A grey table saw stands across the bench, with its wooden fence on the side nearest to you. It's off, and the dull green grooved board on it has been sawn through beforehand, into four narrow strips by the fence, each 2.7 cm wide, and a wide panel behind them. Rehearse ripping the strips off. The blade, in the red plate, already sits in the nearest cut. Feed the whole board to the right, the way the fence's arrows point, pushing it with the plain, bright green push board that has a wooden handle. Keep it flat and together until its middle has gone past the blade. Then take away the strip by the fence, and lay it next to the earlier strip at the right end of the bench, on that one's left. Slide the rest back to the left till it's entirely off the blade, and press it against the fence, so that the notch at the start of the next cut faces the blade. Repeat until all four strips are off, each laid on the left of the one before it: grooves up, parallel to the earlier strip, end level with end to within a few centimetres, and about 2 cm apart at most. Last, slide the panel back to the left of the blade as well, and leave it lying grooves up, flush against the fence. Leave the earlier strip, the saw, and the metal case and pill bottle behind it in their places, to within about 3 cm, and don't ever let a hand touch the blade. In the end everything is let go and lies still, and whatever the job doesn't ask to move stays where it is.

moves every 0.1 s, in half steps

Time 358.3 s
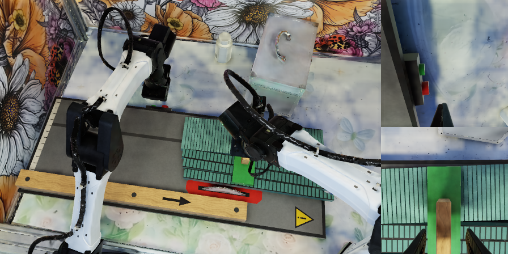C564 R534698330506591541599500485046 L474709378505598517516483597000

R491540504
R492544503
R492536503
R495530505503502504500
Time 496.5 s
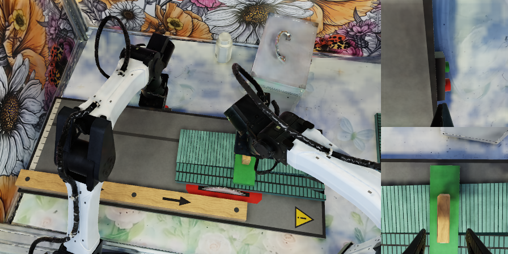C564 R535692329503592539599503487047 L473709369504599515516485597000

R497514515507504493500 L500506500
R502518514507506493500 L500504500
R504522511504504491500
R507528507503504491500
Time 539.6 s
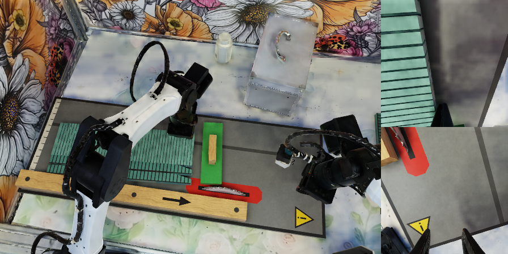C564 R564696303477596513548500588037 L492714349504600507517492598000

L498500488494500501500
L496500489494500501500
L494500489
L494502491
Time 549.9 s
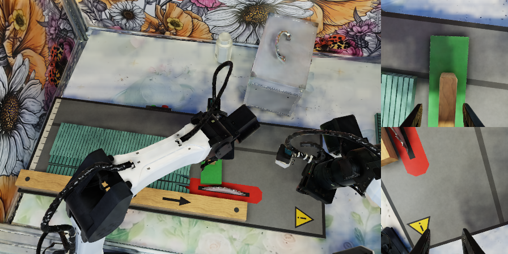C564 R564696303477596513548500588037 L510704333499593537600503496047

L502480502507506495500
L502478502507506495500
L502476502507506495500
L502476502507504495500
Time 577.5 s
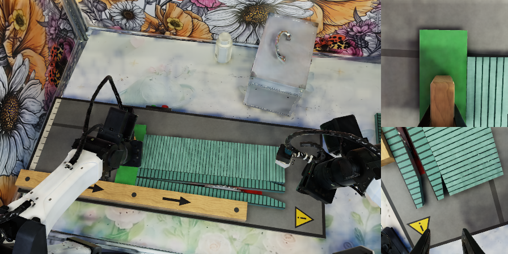C564 R564696303477596513548500588037 L456710332504592538599500489020

L626492512501512463490
L630490511501514463490
L632488513503514463490
L635488514503514463490
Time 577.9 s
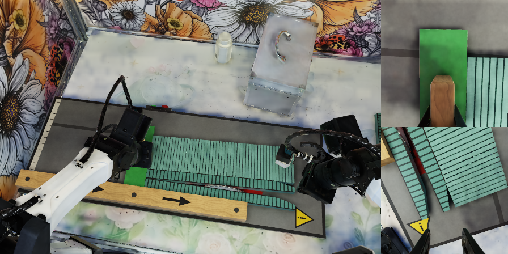C564 R564696303477596513548500588037 L462710331504593538599500489020

L639486514505514460490
L641484515505514460490
L643482515507514458490
L639482516507514458490
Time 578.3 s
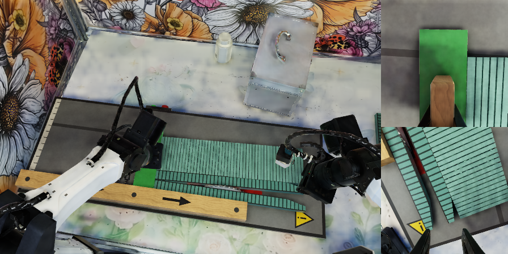C564 R564696303477596513548500588037 L468710330504593537599501489020

L637482516507514458490
L635480518506514456490
L637480518508514456490
L639480518508514456490
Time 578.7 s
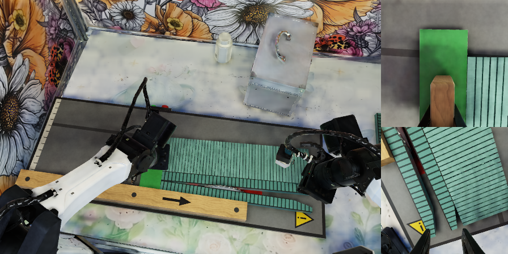C564 R564696303477596513548500588037 L472710329503593538599501490020

L641478517508514454490
L646478519508514454490
L648478518508514452490
L650476518508514452490
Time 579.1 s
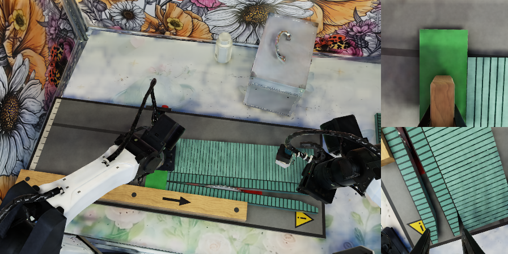C564 R564696303477596513548500588037 L476710329502593538600502490020

L642476519507516450490
L644476519507516450490
R481506497500492498500 L648474518507516450490
R481506497500492498500 L648474518507516450490
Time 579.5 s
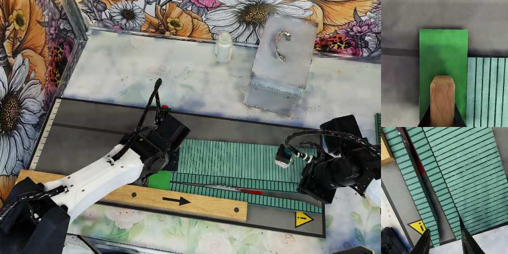C564 R563696303476596512546500589037 L478710328501593538600503491020

R484506499 L644476519509516448490
R476510502502494498500 L646474519509516448490
R453512496502484498500 L642474519509516448490
R429514490501474496500 L640474520509516448490
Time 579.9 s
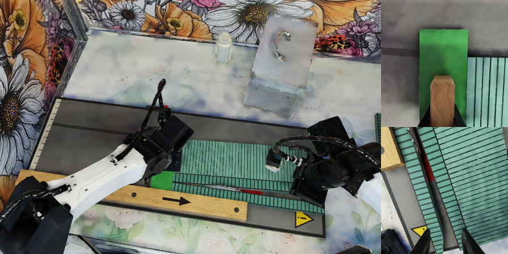C564 R557697302476597510538500592037 L479710328501593538600503491020

R421514488502470498500 L615482520509512458490
R425510491504472497500 L597486519510510466490
R443502500506480501500 L591488518510510468490
R456506506506486501500 L577492519510508474490
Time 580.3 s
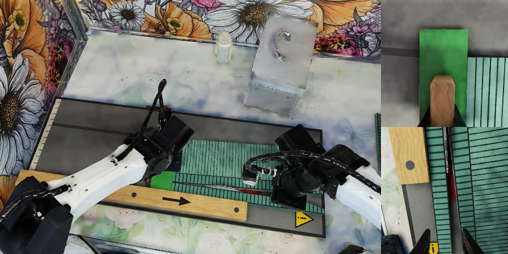C564 R547700298477597505522501598037 L479710328501593538600503491020

R465512506506490501500 L564494519510506478490
R468518504504490499500 L556496516511506482490
R472520501502492500500 L548496516509506484490
R480522502502494500500 L542498517510504486490
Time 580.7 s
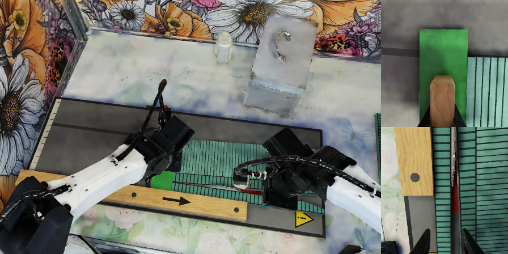C564 R542702298476597504516499599037 L479710328500592538600503491020

R488518500 L544498517510504486490
R496518499 L538498518510504488490
R500520498 L534496518510504488490
R502524498 L530496521510504490490
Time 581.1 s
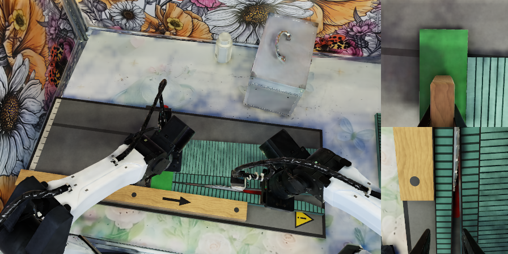C564 R541704298476597504515499599037 L479710328500592538600503491020

R501526496 L526494522511504492490
R500522498500500498500 L522494522511504492490
R498514500 L524494522511504492490
R498510502 L524494522511504492490
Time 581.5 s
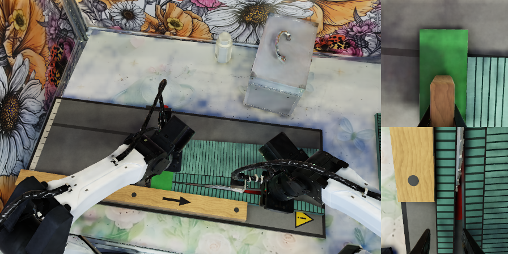C564 R541706298476597504515500599037 L479710328500592538600503491020

R500508500 L524494522511504492490
R500506500 L524494522511504492490
R500508498 L524494522511504492490
R500508498 L524494522511504492490
R502506498 L522494522511504492490
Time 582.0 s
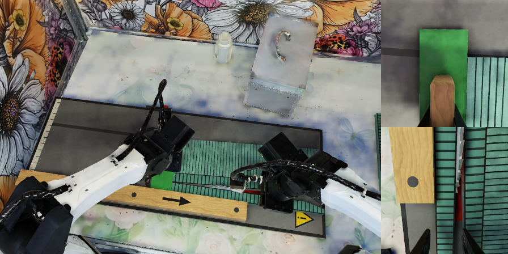C564 R541706298476597504515499599037 L479710328500592538600503491020

R502506500 L522494520509504492490
L522494520509504492490
L522494520509504492490
L522494520509502492490
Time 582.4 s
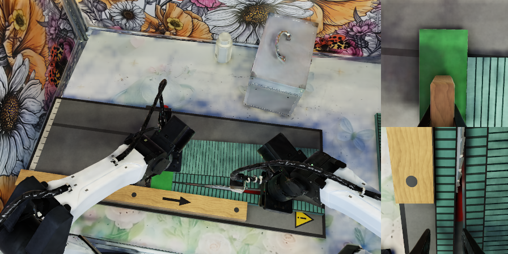C564 R541707298477597504515499599037 L479710328500592538600503491020

L522494520509502492490
L522494520509502492490
L522494520509502492490
L522494520509502492490
L522494520509502492490
R500510500 L506494521507504493490
R500522500 L490492524505506493490
R498520500 L490492524503506493490
R496518503 L482488526503506495490
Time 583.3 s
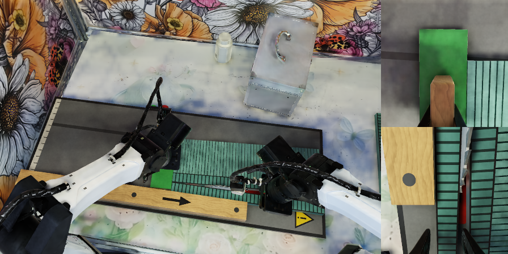C564 R542710297477597503515500599037 L479710330504593537599500489020

R495514505 L474486527504504499490
R495514505 L470486526
R496512503 L472486523
R496510503 L474482523505502505490
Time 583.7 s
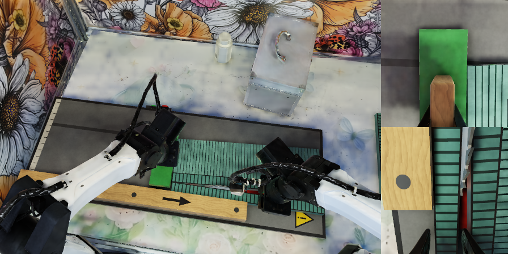C564 R542712297477597504515500599037 L479710331509593536599496486020

R498510502 L474480523506500509490
R498510500 L472476527508500509490
R498512500 L475474531508498509490
R498510500 L475472531508498509490
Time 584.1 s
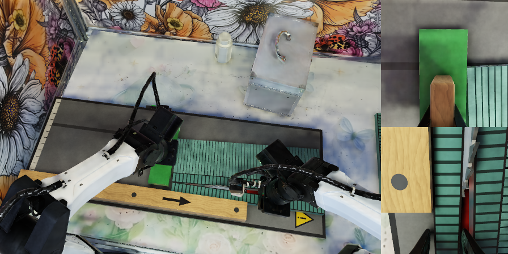C564 R542714297477597504515500599037 L478709332510593536599496484020

R498506500 L475474529508496509490
L474480523506496511490
R496498503 L473484519506496511490
L473484519506494511490
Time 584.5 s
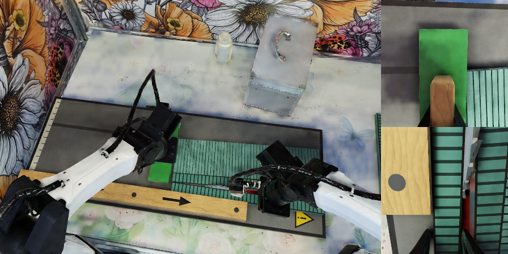C564 R542715297477597504515499599037 L479708333511592537598495483020

L473484519506494511490
L473484519506494511490
L477486516504494509490
L475494509502494510490
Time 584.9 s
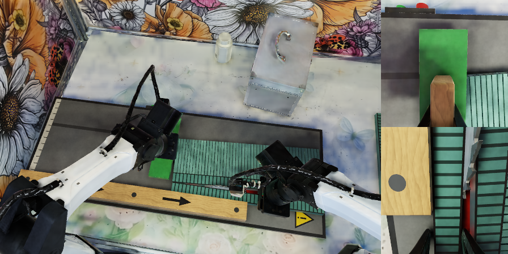C564 R542715297477597504515499599037 L479706336512591540598495483020

L474504501500494510490
L474510492498496511490
L480510491497496509490
L486508492497498505490
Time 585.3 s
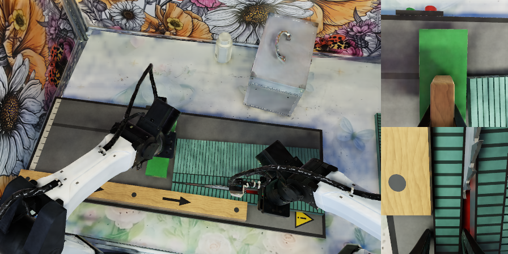C564 R542715297477597504515499599037 L477706336507591540599499485020

L491508494
L495506495
L499506494
L499506494
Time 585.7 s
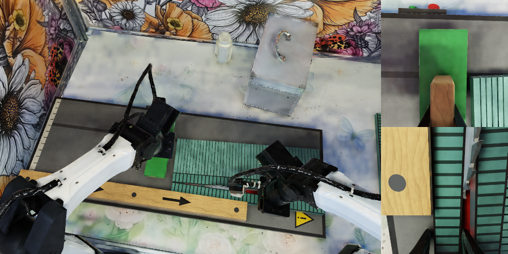C564 R542715297477597504515499599037 L476706336506592539599499485020

L499506496
L502502498
hold
hold
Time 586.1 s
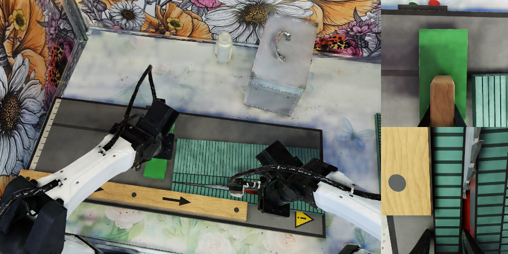C564 R542715297477597504515499599037 L475707336506592539599500485020

R498500500500500500463
R498500500500500500463
R500500498498500500474
R500500498498500500474
R500500498500500500474
R503470495
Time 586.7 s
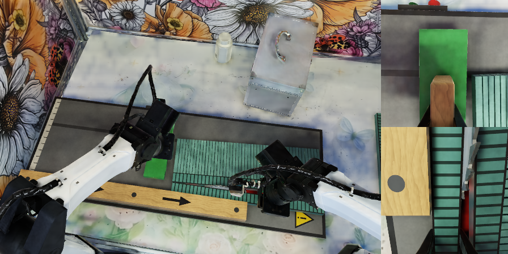C564 R542715297477597504515499599027 L475707336506592539599500485020

R506442491
R511414492498498500490
R512396490
R512402490
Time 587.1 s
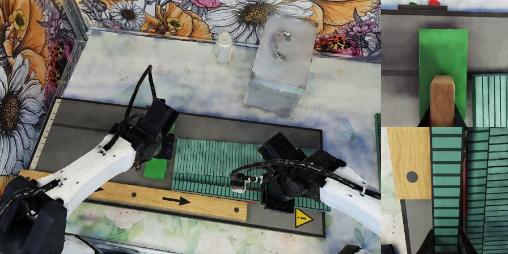C564 R542704297479598503515500599027 L475707336506592539599500485020

R530414484501496506490
R550426483501494508490
R573452477501494506490
R583472473499492504490
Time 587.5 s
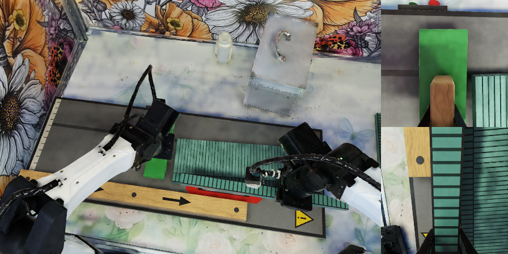C564 R550694297477597505517499599027 L475707336506592539599500485020

R585488475501496504490
R585502475498500502490
R583506477498506502490
R580504484500512502490
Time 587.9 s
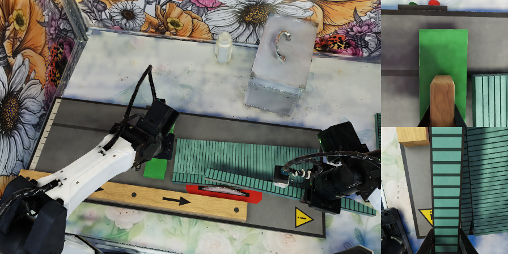C564 R565694296478597506525499597027 L475707336506592539599500485020

R580502492501520504490
R579502498501528504490
R574506507501534506490
R572510514501538506490
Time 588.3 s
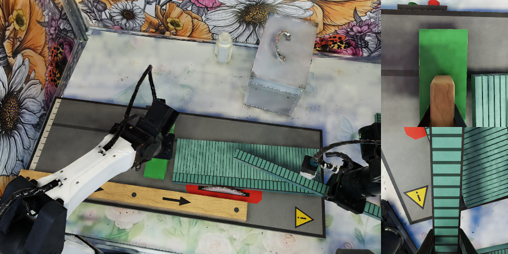C564 R579694297480597511545499589027 L475707336506592539599499485020

R568508518501540506490 L500478500
R567508524503542506490 L498458500498502502490
R566504527505544503490 L516448501496500503490
R566498529508548501490 L535442504497500505490
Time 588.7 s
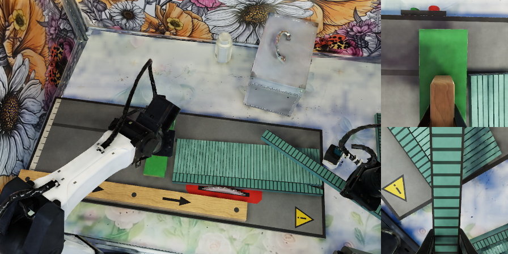C564 R591696300482597514566501575027 L477701337507592539599499485020

R566494529508550501490 L555462500
R568492530508554499490 L565492490497498507490
R568492530508554499490 L562514483494494509490
R566494529508556497490 L558518483496492511490
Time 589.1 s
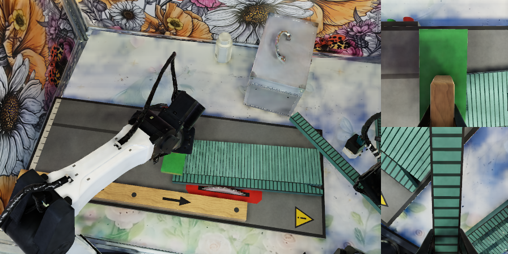C564 R601697303486597518584501555027 L490698335509592538598498482020

R564494529508558497490 L562508493499490508490
R564494529508558497490 L565500499503490508490
R565492531508560497490 L565498499503490508490
R565492531507560495490 L563502499501490508490
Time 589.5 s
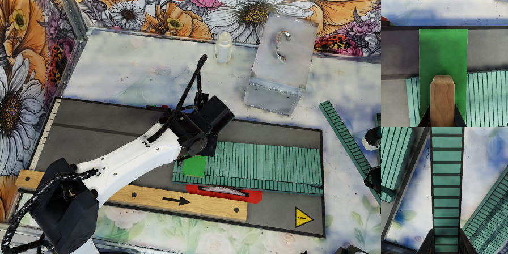C564 R609698306492598521596502529027 L504698334509592538598498482020

R565494531509560494490 L560504497501490508490
R565494531509560494490 L558508496500492510490
R562508529509560494490 L558508494500492510490
R561522532507558495490 L558506494502492510490
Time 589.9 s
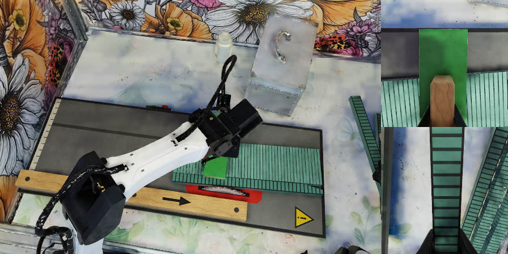C564 R615700309498598522600502501027 L517699333509592537598497482020

R552542531509548492490 L557508492502492510490
R545560526509538492490 L557508492500494512490
R533574516509524492490 L557512492500494512490
R527572513509516492490 L552516493502494510490
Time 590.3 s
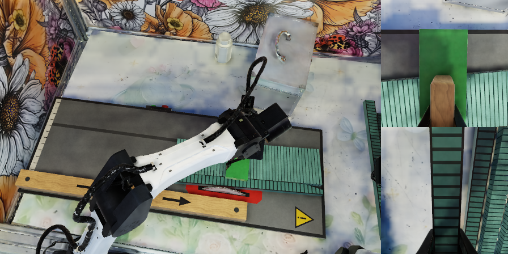C564 R619710311501598521599502485027 L532699331511592537598496482020

R527548513510510490490 L527516493502494512490
R525536516510506490490 L508518499502494510490
R525530516510504490490 L499518506504494509490
R521534513508504490490 L498516511505494507490
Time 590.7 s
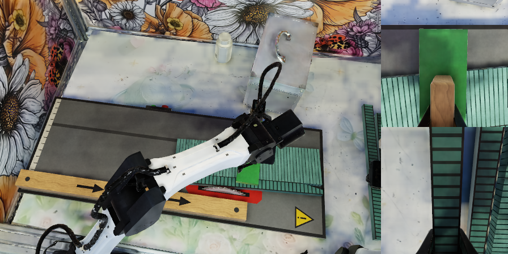C564 R620717312502598522599502483027 L537701329511593536598496482020

R518534507507504493490 L500516512507496505490
R517520505507502493490 L498512513507496505490
R515514505507502493490 L496514511507496507490
R515512503505502493490 L487520508506496509490
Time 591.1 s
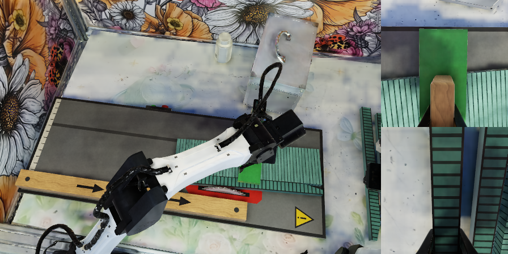C564 R620721312503597522598501483027 L538701330512592537598494482020

R512516500503502495490 L485526505504496511490
R509520496 L480530504504496511490
R509520496 L478536502502496514490
R509516496 L474536501502496514490
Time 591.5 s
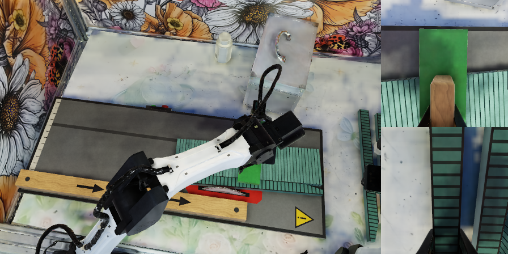C564 R620724311502598522598502483027 L538703330512592537598495482020

R512510500503502495490 L478528504502496512490
R513504502503502495490 L480524504502496512490
R512502500 L483518505504496511490
R510502498 L482518503504496511490
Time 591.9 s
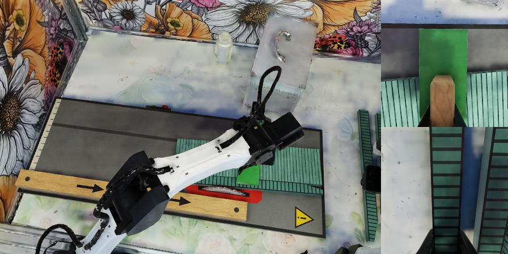C564 R620725312503598522598501482027 L537704330511592537598495482020

R510502498 L481518506504496511490
R510502498 L481518506504496511490
R506500499 L482518503502496510490
R504500499 L486518501501498508490
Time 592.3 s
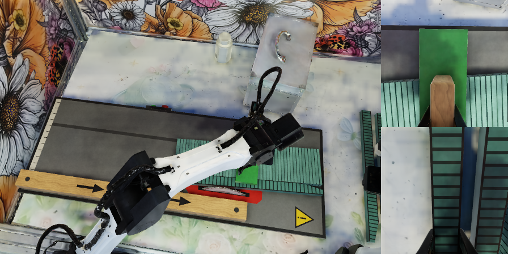C564 R621725311504597522598501481027 L536705331508592538599498484020

L489514498499498506490
L494506499
hold
L500496500
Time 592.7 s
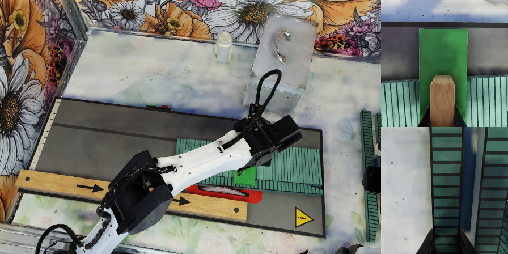C564 R621725311504597523598500481027 L535707330506592538599500484020

L500494500
L500494500
L500494500
L502494500
L502494500
L502494502
L504494501
L504494501
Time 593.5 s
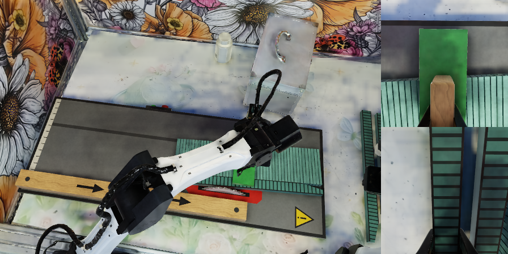C564 R621725311504597523598500481027 L535706330505592538599501484020

R502504500 L504498501
R502508500 L504502501
R502508500500500500514 L502502502502500498529
R502506500500500500509 L502502502502500498529
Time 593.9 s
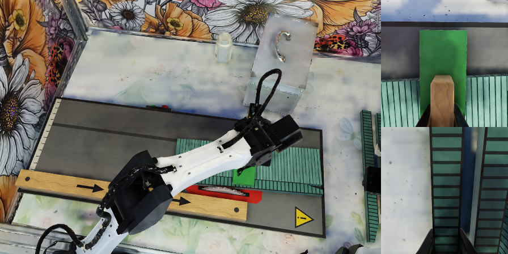C564 R621726311505597523598500481032 L535706331505592538599501484035

R500504500500500500507 L502502502500500498525
R498506498 L499504496
R495506495 L499506494
R495508495 L499508492
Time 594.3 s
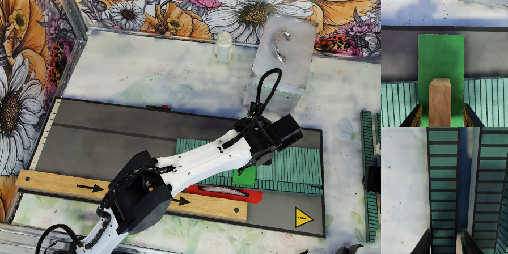C564 R622725312506597525598499481035 L535705331506592539599500485048

R495508493 L497508494
R492478491 L490482492496500503500
R490448488494498503500 L485458486495500505500
R490408488 L484420489494498503500
R495378493498500500500 L483392495496494499500
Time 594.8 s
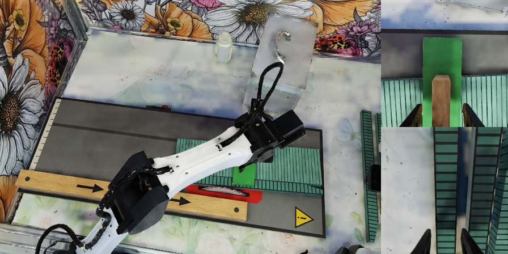C564 R622717311506597524598499482035 L536698331507592540599499485048

R483382495 L465410498495484493500
R468400490495502505500 L446444495490474492500
R459424485491502508500 L432474496488470492500
R442438492495502507513 L424492506488462488460
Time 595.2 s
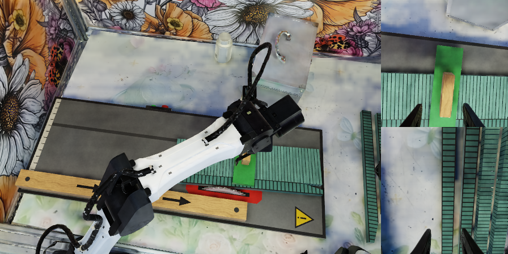C564 R619701312506596527598498483037 L530688332508591540600494496038

R433444502499504504513 L423502510487456482460
R422460506502506502507 L426508519486450480472
R420472508502508502500 L432510529488448476494
R421482512504510501500 L437512534489448475500
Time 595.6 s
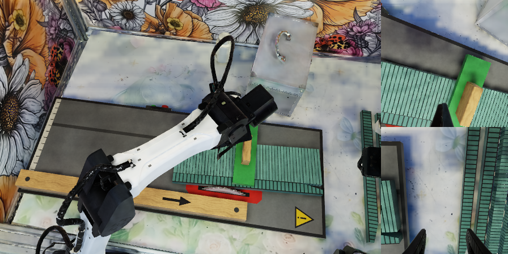C564 R606695314505596529599499486047 L517689336505593536597487521000

R421490514504512501500 L435516532490448477500
R422494516504514501500 L437514534490448477500
R424494520506514501500 L439514533490448477500
R427494523508514501500 L437514534490448477500
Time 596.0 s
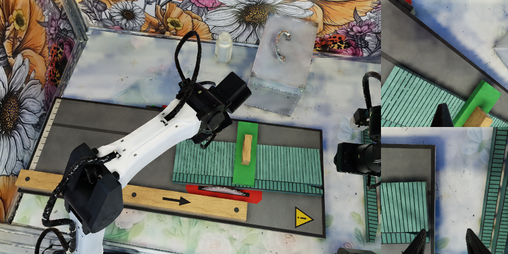C564 R591694317504595531599500488047 L506692343503594534586480547000

R428492527508514501500 L437514532490450477500
R426492528508514501500 L434514530490450477500
R424492530506514501500 L436514530490450477500
R423490534508514501500 L436514530490450477500
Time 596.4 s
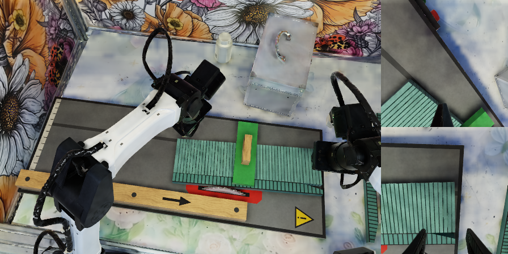C564 R578695319503595531599501489047 L495695350503595531568475569000

R422484538510514500500 L436516528488450478500
R422480538514514499500 L436522528488450478500
R420480539514514499500 L436526526486450478500
R419480537512514500500 L436534526484452480500
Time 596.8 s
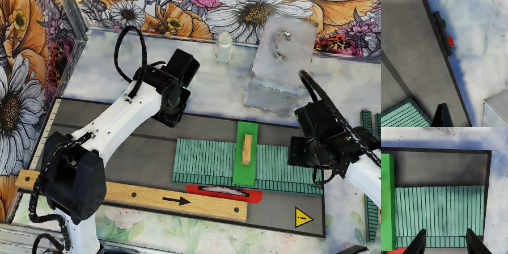C564 R564694322503594534599501489047 L484697356504595529545472585000

R419482537512512500500 L438540525482452481500
R421482535512512500500 L441548531483454485500
R420484531512512498500 L446556538481458487500
R422484530510510498500 L470566534480472491500
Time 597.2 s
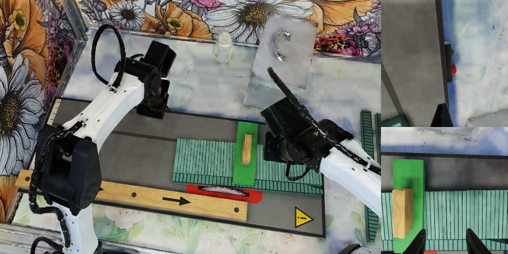C564 R550693325503593537599501489047 L473702363504597526521474594000

R424486528509510496500 L491562528481484495500
R453490521508510497500 L506544511485494497500
R461494519508510497500 L506530499489498496500
R465496521508510497500 L504518489489500498500
